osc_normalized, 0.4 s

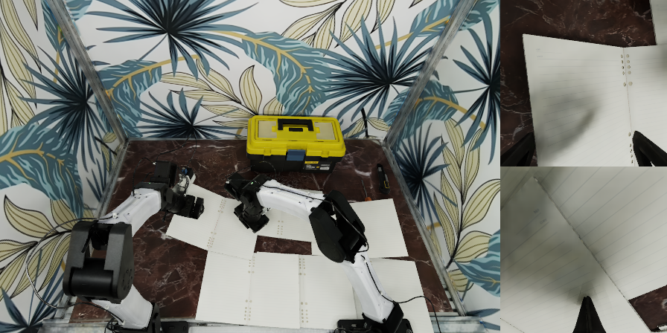R 325 36 18, 5 8 -100, -75 -66 -9, 0. L 362 236 80, 36 -25 -90, -31 -94 14, 95. Camera -116 48 897, 62 -2 -78, -1 -100 1

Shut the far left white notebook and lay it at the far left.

[0.000, 0.000, 0.000, 0.000, 0.000, 0.000, 1.00, 0.009, 0.016, 0.061, -0.355, -0.007, 0.186, -1.00]
